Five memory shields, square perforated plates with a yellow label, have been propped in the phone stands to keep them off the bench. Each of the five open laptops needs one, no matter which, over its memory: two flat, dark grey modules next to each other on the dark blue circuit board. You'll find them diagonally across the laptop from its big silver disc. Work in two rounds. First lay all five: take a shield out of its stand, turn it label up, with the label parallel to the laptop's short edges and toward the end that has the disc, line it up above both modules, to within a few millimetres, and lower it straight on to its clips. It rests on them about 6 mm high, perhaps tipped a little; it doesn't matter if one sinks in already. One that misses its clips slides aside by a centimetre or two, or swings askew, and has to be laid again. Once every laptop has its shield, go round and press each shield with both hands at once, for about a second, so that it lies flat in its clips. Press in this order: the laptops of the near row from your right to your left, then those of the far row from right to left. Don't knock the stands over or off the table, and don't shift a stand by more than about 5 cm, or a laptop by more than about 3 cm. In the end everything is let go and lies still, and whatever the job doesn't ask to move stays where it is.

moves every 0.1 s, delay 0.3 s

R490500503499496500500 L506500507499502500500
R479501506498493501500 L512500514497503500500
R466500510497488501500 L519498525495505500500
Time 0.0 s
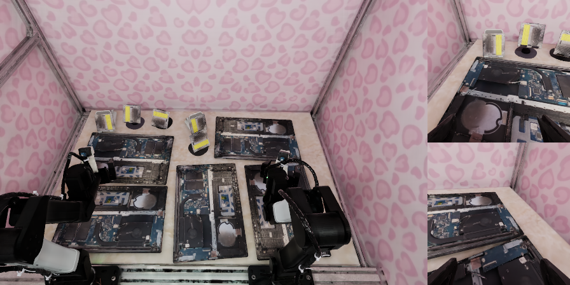C552 R568695379538525589592483465091 L392697380484537592599504515091

R457497515498485502500 L524497532494506501500
R454493518498484503500 L525500533492506501500
R453492518498483503500 L525504531490507501500
R453494516497483503500 L525506530489507502500
R453495515497483503500 L525505530489507502500
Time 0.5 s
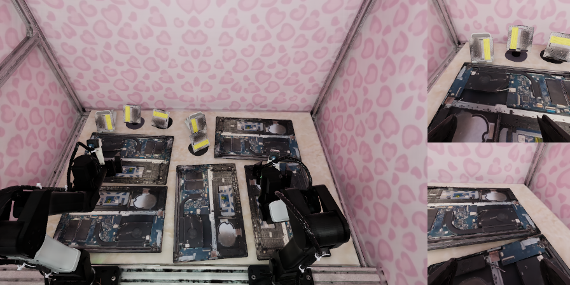C552 R556697381525530592596482480091 L400694390492540591600505507091

R452496515497483503500 L528506530489508502500
R452497515496483503500 L528506529488508502500
R451499514496482503500 L528507529488509502500
R451499514496482503500 L528508528488509502500
R451499515496482502500 L528509528488509502500
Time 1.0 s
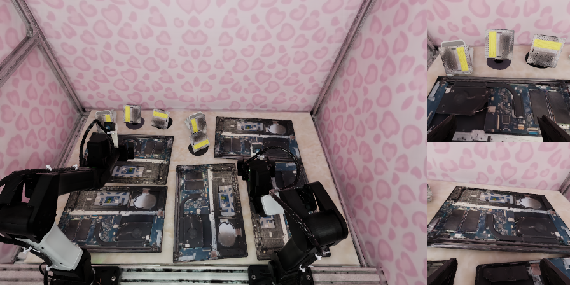C552 R538696387503534594599485502091 L411693404499548587600507498091

R450499516496482502500 L529511527488509502500
R463498512497487502500 L521510517490507501500
R463500512497487502500 L520512517491507501500
R461501513497486502500 L521513519490507501500
R454501517497484502500 L525511528491508501500
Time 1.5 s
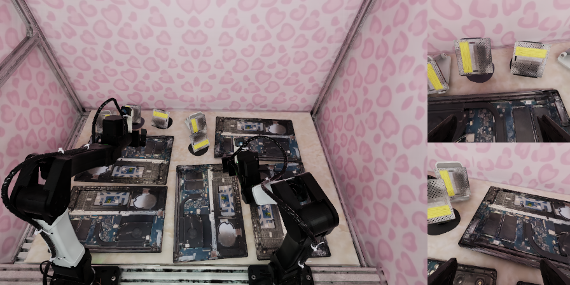C552 R521696392483539591597489523091 L422692418507557582599507487091

R462498514498487502500 L522509520492507501500
R465499513498488502500 L520511517492506501500
R467500513498489502500 L517513515492506501500
R467501514498489502500 L517512518493505501500
R470500512499490502500 L516513515493505501500
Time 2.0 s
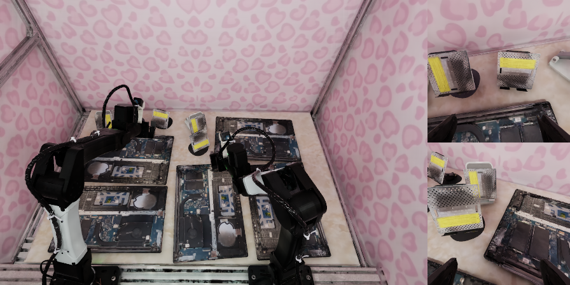C552 R509698397470542586593491537091 L428694426512562577598507480091

R474499509499491502500 L514512510494505501500
R479498508499493501500 L511510507495504501500
R482498507500494501500 L509510506495504501500
R484497507500495501500 L509508506496503501500
R485498506500495501500 L509508506496503501500
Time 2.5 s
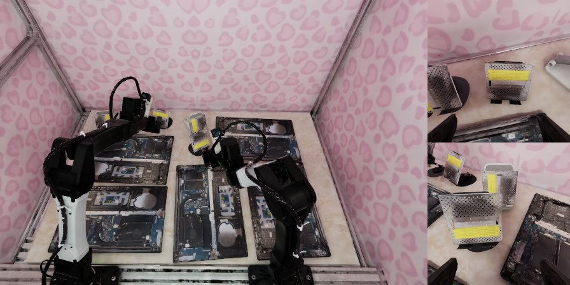C552 R499700401460544580588494547091 L434696434515567573597506475091

R485498507500495501500 L509509505496503501500
R485497507500495501500 L509508506497503500500
R485497507500496501500 L508509505497503500500
R488496505501497501500 L506508503497503500500
R491496503501497501500 L505507501498502500500
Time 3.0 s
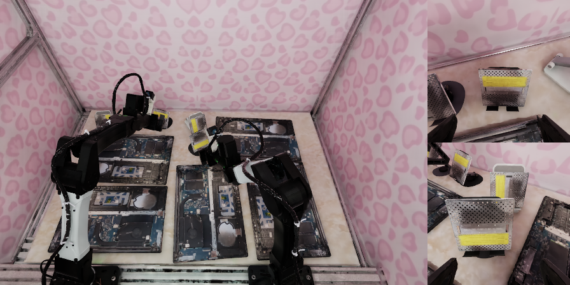C552 R496700403457545578586495551091 L436697437516568571596506473091

R493496503 L504506500
R494496503 L504505500
R494496503 L504505500
R494496503 L504505500
R495496503 L503504500
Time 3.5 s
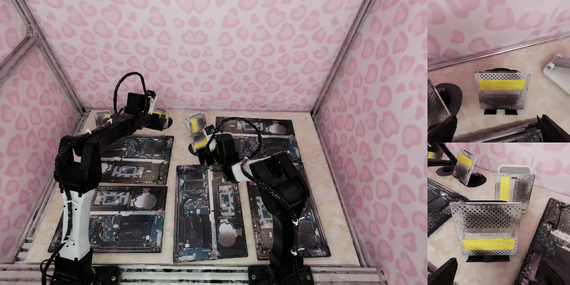C552 R494700403455545577585495552091 L437698438516569570596506472091

R496497502 L502503500
R498499501
hold
hold
hold
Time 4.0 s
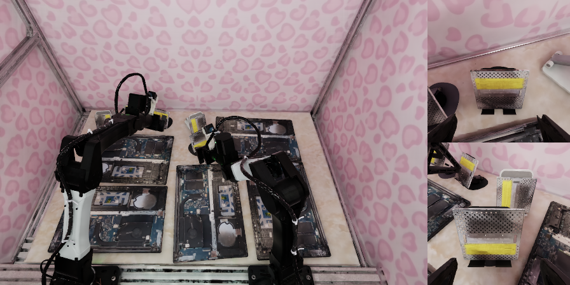C552 R493699404454544577584495553091 L438699437517570569595505471091

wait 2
R497498501 L500502502
R494497503 L501504504
R490497505 L503509509
R489497507 L504514512
R493500505 L503512509
R497503504 L503511508500499501500
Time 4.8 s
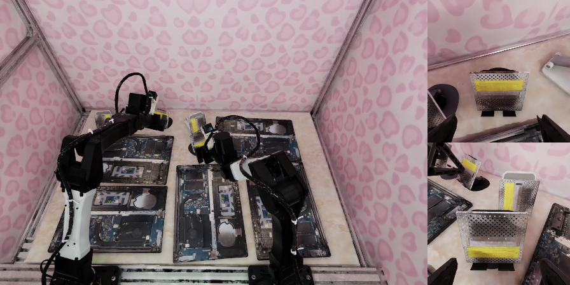C552 R491699405453544577584495554091 L438699439517570570595505471091

R501505504499503499500 L502508508
R502505505499503499500 L502504509
R502505505499503500500 L501505508
R501503506 L500506507
R501503506 L499505507
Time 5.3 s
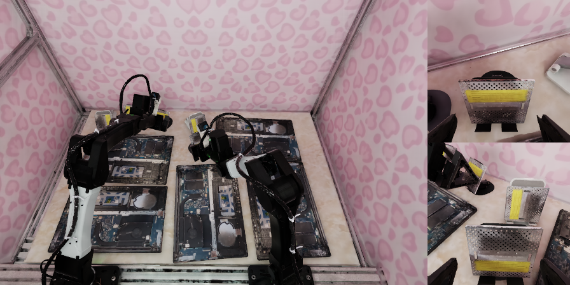C552 R487699406452544576583495556091 L440704443518570569595505470091

R501503507 L499506506
R501504507 L500506506
R501504506 L499506505
R501503506 L499505503
R502501504 L498503501
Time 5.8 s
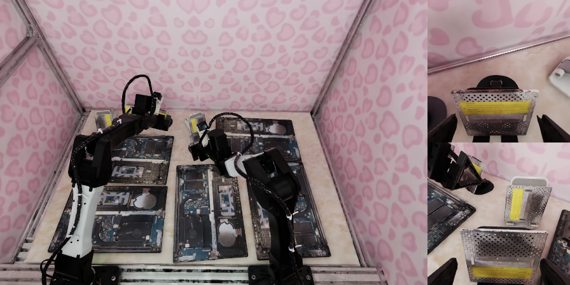C552 R486700408452544576583495556091 L441706445518570570595506470091

R503500503 L498502500
R503499502
R503500502
R504499502
R503500502
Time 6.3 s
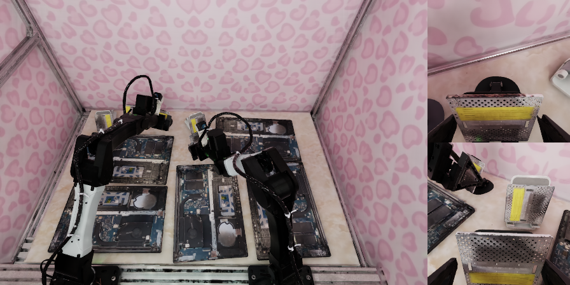C552 R486701409452544576583495556091 L441707446518570569595506470091

R502500502
R502499501
hold
hold
hold
hold
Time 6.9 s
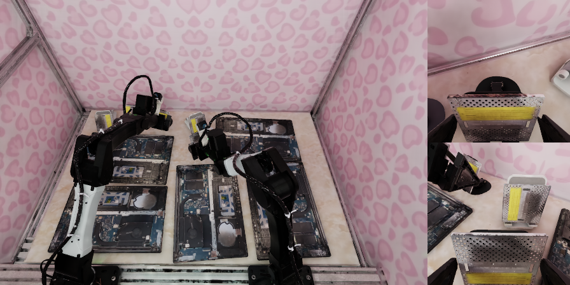C552 R486701409453544577584496554091 L440707446517570570595506470091

R500499500500500500478 L500500500501500499478
R500499500500500500478 L500500500501500499478
R500499500500500500489 L500500500501500499489
R500499500500500500492 L501500500501500499492
R500499500500500500492 L500500500500500499492
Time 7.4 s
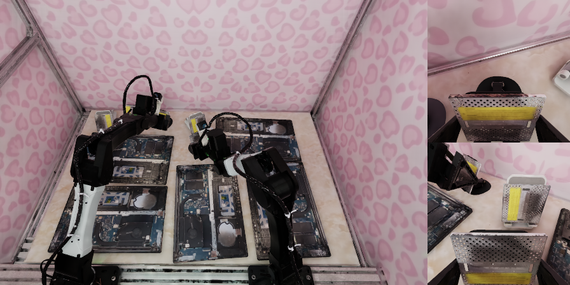C552 R486701409453544577584496554078 L440707446517570570595506471078

R500499500500500500492 L500500500500500500492
R500496501 L501497501
R499493502 L501494502
R498486503 L502487505
R497480504 L503480508
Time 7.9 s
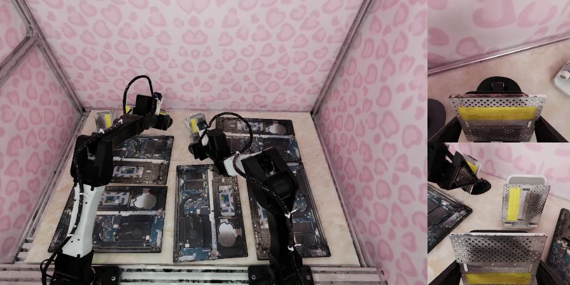C552 R486701409453544577584496554078 L440707446517569570595506471078

R498472503 L503472507
R499466501 L502470503
R506462496501500498490 L491472491496501504490
R512459492502500495490 L481473482495503508490
R511465493503500495490 L481479481494503508490
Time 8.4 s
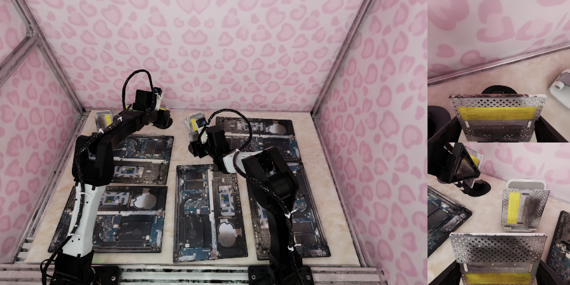C552 R486699411454546576584496554078 L441701449517568572596506471078

R516475491502499491490 L473470478496504510490
R521486489500498488490 L465461476498505512490
R526491486499498485490 L458457472498506514490
R524490489500499487490 L465460477500506512490
R526492487500498486490 L467464475499507513490
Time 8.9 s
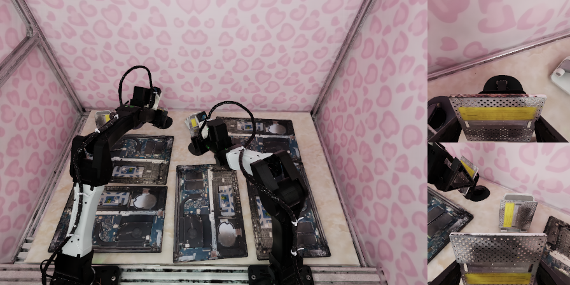C552 R488690409456548576584492554078 L437700444514574565594510467078

R528498484498497484490 L468471470497508514490
R532500482497497482490 L465474464495509515490
R529501483497498485490 L469474470496507513490
R529503482496497485490 L468472469497508513490
R529505481495496484490 L469473466496509513490
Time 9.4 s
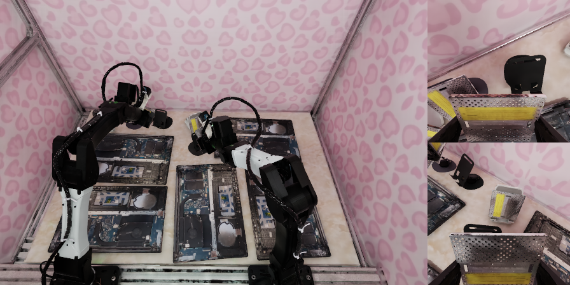C552 R496687406462555574580479556078 L424694436509578562589522460078

R533506480495495483490 L467476459494510514490
R528504481496496486490 L472477467495508512490
R528504481495495486490 L473478465495508511490
R528505480494495485490 L473481461494509512490
R532506479493494483490 L471484454492510512490
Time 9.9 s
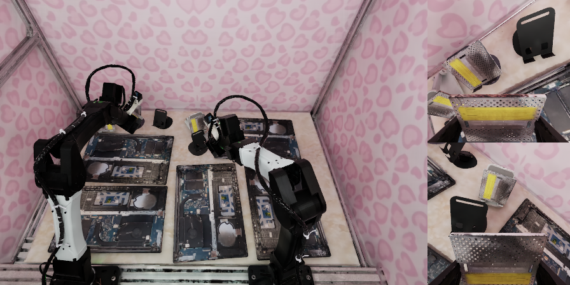C552 R505687402470563571574468559078 L413690426503583556581530451078

R527503481494495486490 L475482462494508511490
R527502481494494487490 L476482462494509510490
R527502481494493486490 L477485458493510510490
R531501480493493485490 L475489451491511511490
R525500483494494488490 L479488458493509509490
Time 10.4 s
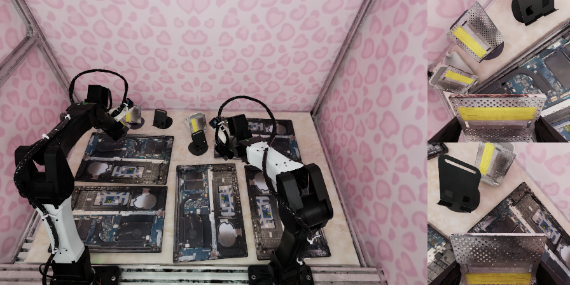C552 R514688398478572566565461565078 L403687414497587550573536441078

R525499483494493488490 L481489458493510509490
R526499483493492488490 L482491456492511509490
R530498482492491487490 L480494449490512509490
R525496485494492490490 L483493457492509507490
R524496483493491490490 L485494456492510507490
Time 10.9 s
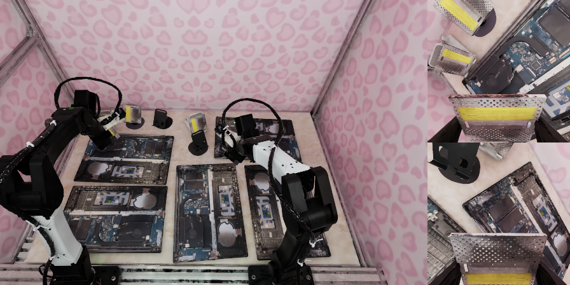C552 R525691393485580558554458573078 L395687400493590543561538430078

R525498482492490490490 L487496454491511507490
R529500481491490489490 L486500447489512507490
R524499482492491491490 L487497455491510506490
R523501481491490492490 L489499454490510506490
R523502480490489492490 L491501453490511506490
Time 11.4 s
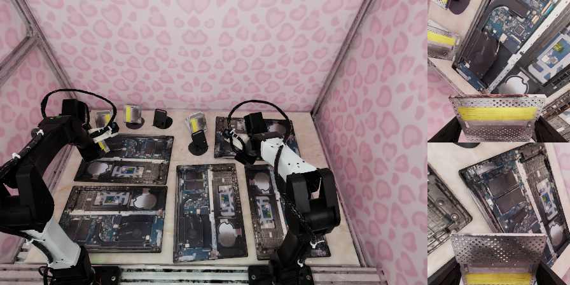C552 R535692390492586550543458580078 L389688385490593535549535421078

R527503479489488491490 L490505446488512506490
R521503480490489493490 L492503453490510504490
R521507479488488494490 L493503454490511504490
R522509478487488494490 L495505452489512504490
R526512477485487494490 L495509446487513504490
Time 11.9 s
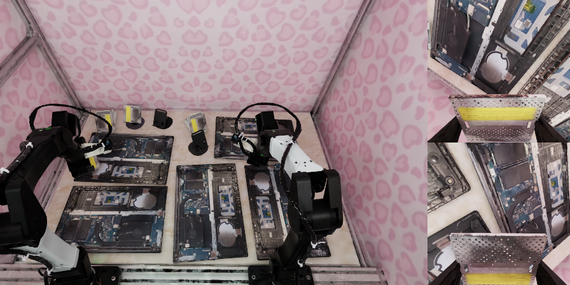C552 R546693386497591542531461587078 L384690370487595528538531413078

R520513478486489496490 L496506453489511503490
R519517476484488497490 L498507453489511502490
R520518475483486497490 L500510452488512502490
R524519474483486497490 L501514445487512501490
R519517476485488498490 L501510453488511501490
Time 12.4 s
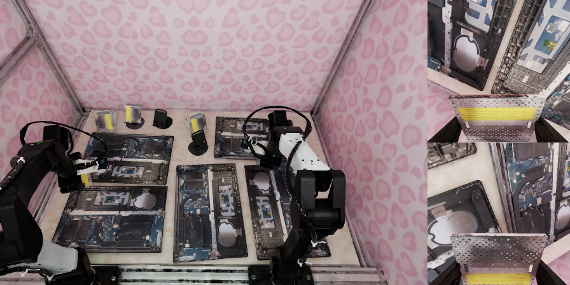C552 R555695383501594533520467592078 L382694357486597522526525407078

R518517474484487500490 L502511454488511500490
R518518474483486501490 L503513453488512500490
R522519473482485501490 L505517447487512500490
R517518473483487501490 L505513454488511499490
R512518474484487502490 L505511460489510499490
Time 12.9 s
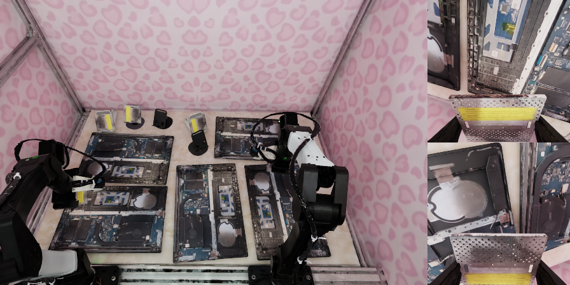C552 R566699379503597522508478597078 L382700343486598514514516402078

R508517475486489503490 L505511465490509499490
R508516477487490503490 L506513466490508498490
R506515477487492503490 L505510469491507498490
R503513478488492504490 L504508474492506498490
R501512479489493504490 L504506477493505499490
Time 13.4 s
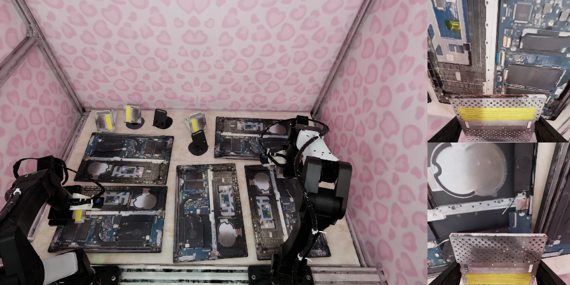C552 R574704376503599512497488599078 L383706331487599507504508400078

R501510480489494504490 L505505479494504499490
R499511481490496504490 L504505481494503499490
R497513481490496504490 L504506483494503498490
R496514481490497504490 L504507484494502498490
R496514481491497504490 L504506484494502498490
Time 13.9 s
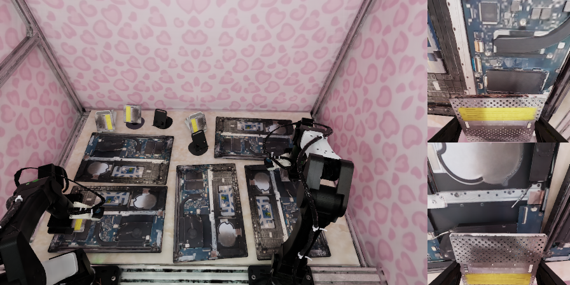C552 R577706375503600509492491599078 L383709327487599505499505400078

R495513481491498504490 L504504485494502498490
R495511480491498504490 L503502486495501498490
R494511480491498504490 L503501486495501498490
R494511480491498504490 L504501486494501498490
R494511480491499504490 L505500486494501498490
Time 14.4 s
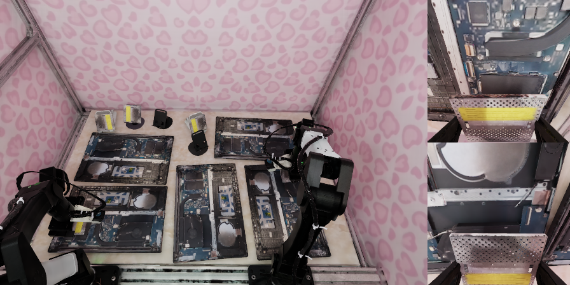C552 R578707375502600508490492599078 L383711326487599505498505400078

R494511480491499504490 L505500486494501498490
R494510481492499504490 L505500487495501498490
R495508484493499503490 L504500489495501498490
R496504489495499502490 L503500492497500499490
R498501495 L502500495
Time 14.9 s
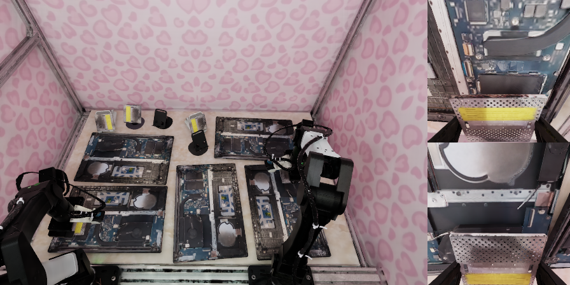C552 R577709373501600505490495599078 L383712325487599504497503400078

R499500497 L500500498
hold
hold
hold
hold
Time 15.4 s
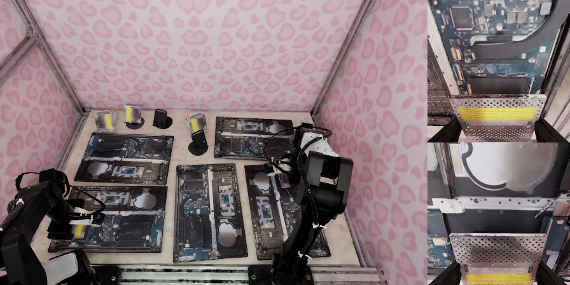C552 R576710370499600500489499599078 L384711322488599501497500400078

R500502501 L500503500
R500504501 L500506500
R501507501 L499509501
R501509502 L498509503500500500490
R501510503 L498510504
R501507505 L498507504
R502505506 L498507504
R502505506 L498506504
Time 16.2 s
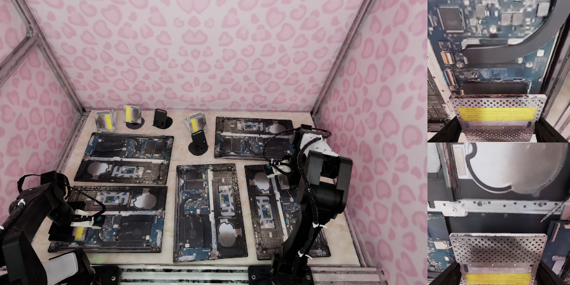C552 R576712369498600499489501599078 L384714321489599499497499400078

R502506505 L498507504
R501506504 L499507503
R501505505 L498505504
R502503505 L499504502
R502502505 L500503501
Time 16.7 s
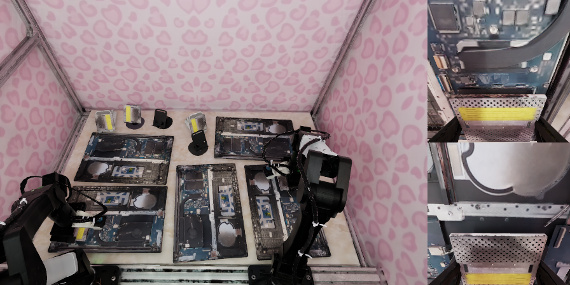C552 R576714369498600499489501599078 L384717322489599500498499400078

R501502505 L500503500
R501502504 L500502500
R501501504
R501501503
R501501503
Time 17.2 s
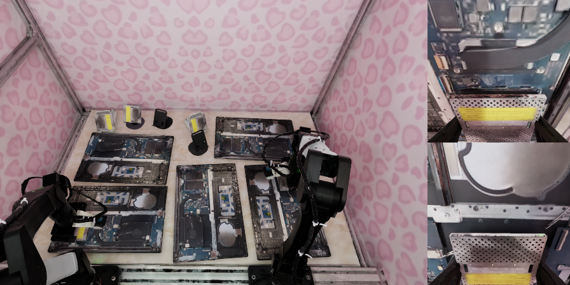C552 R576715369499600499489501599078 L384717322488599500498500400078

hold
hold
hold
hold
hold
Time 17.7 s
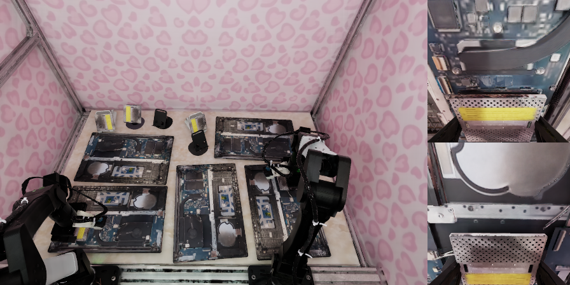C552 R576715370499600500489500599078 L384718322488599500497500400078

R500499500500500501514 L500501501500501500514
R500499500500500501514 L500501500500501500514
R500499500500500501510 L500501500500500500511
hold
R499496500 L499494502
R500492500 L499490501
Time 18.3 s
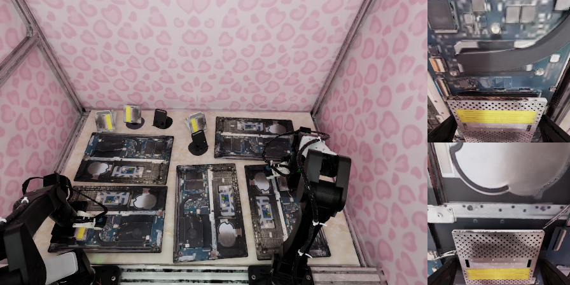C552 R576715370499600500489499599091 L384718322489599499497499400090

R500483500 L500479501
R500474501 L499468502
R500466502501501500500 L500460508503498500500
R500461500502503500500 L503460511503496498500
R499464498502508500500 L508468520504492494500
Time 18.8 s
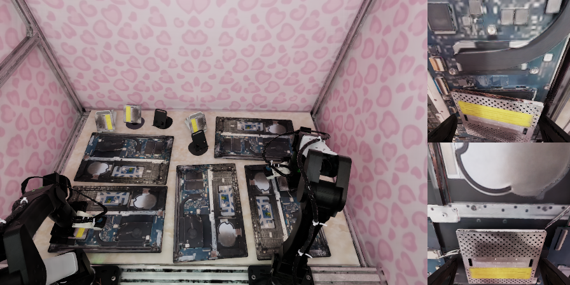C552 R576714370498600499489501599091 L384716322489599499497499400090

R499468497503512501500 L512475529506488491500
R499474498503513501500 L514484530506488490500
R499479499503516502500 L515486535508486488500
R499480501504518502500 L515485540511484488500
R500480502505517501500 L513485540511485489500
